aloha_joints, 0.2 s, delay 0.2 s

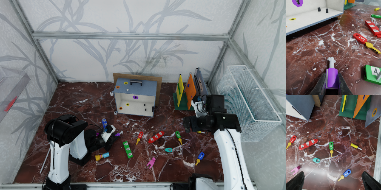R joints -5 60 66 -67 -8 -14, 248 -302 239, 51 10 -86, 18 -98 -1, 93. L joints -24 120 16 81 24 11, 294 91 14, 58 -72 -37, -78 -63 -1, 19. Camera -151 -43 902, 65 -2 -76, -1 -100 2
[-0.419, 2.100, 0.275, 1.407, 0.417, 0.194, 0.21, -0.096, 1.055, 1.156, -1.162, -0.146, -0.247, 1.00]

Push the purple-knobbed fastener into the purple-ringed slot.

[-0.441, 1.887, 0.305, 1.141, 0.298, 0.210, 0.00, -0.096, 1.055, 1.156, -1.162, -0.146, -0.247, 1.00]
